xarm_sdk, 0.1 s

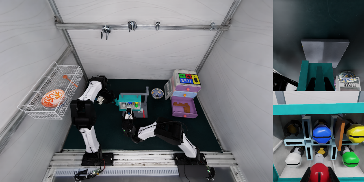R 307 105 133, 100 0 -4, -1 -100 -3, 24. L 362 225 144, -2 -42 -91, 100 0 -2, 10. Camera -125 64 865, 64 -2 -76, -1 -100 1
right.set_servo_cartesian([306.9, 104.9, 132.6, -144.2, -87.4, -36.1])
right.set_gripper_position(232)
left.set_servo_cartesian([362.3, 224.8, 144.4, -178.5, 24.8, 90.4])
left.set_gripper_position(96)

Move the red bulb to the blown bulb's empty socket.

right.set_servo_cartesian([308.1, 102.5, 121.1, -163.3, -87.8, -19.0])
right.set_gripper_position(124)
left.set_servo_cartesian([362.1, 224.8, 144.4, -178.5, 24.8, 90.4])
left.set_gripper_position(0)
